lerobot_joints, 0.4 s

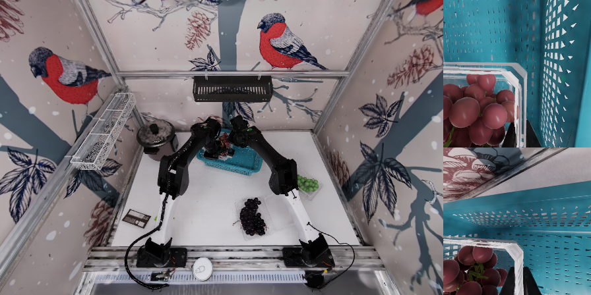R joints 29 150 148 -52 6 48, 567 -14 108, 57 19 -80, -25 -88 -39, 6. L joints -22 134 124 -66 11 85, 462 80 99, 16 -25 -95, -93 29 -23, 5. Camera -126 53 880, 64 0 -77, 0 -100 0
{"right_j1.pos": 29.1, "right_j2.pos": 149.8, "right_j3.pos": 148.1, "right_j4.pos": -52.4, "right_j5.pos": 5.8, "right_j6.pos": 48.1, "right_grip.pos": 7, "left_j1.pos": -22.3, "left_j2.pos": 133.6, "left_j3.pos": 124.1, "left_j4.pos": -66.3, "left_j5.pos": 11.0, "left_j6.pos": 85.2, "left_grip.pos": 6}

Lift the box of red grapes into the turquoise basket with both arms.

{"right_j1.pos": 29.3, "right_j2.pos": 154.3, "right_j3.pos": 148.1, "right_j4.pos": -49.5, "right_j5.pos": 5.2, "right_j6.pos": 49.4, "right_grip.pos": 5, "left_j1.pos": -21.4, "left_j2.pos": 136.1, "left_j3.pos": 122.5, "left_j4.pos": -64.6, "left_j5.pos": 11.4, "left_j6.pos": 85.8, "left_grip.pos": 4}
